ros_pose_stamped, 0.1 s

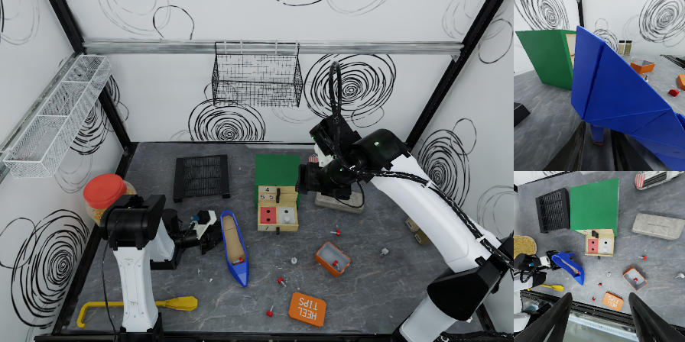R 311 -86 284, 34 24 -91, 2 -97 -25, 76. L 335 148 37, 33 -93 -15, -94 -33 -1, 34. Camera -117 58 861, 64 -1 -76, 0 -100 1
right_pose: {position: {x: 0.3107, y: -0.0855, z: 0.2841}, orientation: {x: -0.977, y: 0.011, z: -0.172, w: 0.125}}
right_gripper: {position: 0.0758}
left_pose: {position: {x: 0.3351, y: 0.1476, z: 0.0369}, orientation: {x: 0.616, y: -0.440, z: 0.534, w: 0.377}}
left_gripper: {position: 0.0338}

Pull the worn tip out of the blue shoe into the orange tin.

right_pose: {position: {x: 0.3106, y: -0.0856, z: 0.2842}, orientation: {x: -0.977, y: 0.011, z: -0.172, w: 0.125}}
right_gripper: {position: 0.0757}
left_pose: {position: {x: 0.3376, y: 0.1483, z: 0.0315}, orientation: {x: 0.625, y: -0.435, z: 0.533, w: 0.370}}
left_gripper: {position: 0.0343}
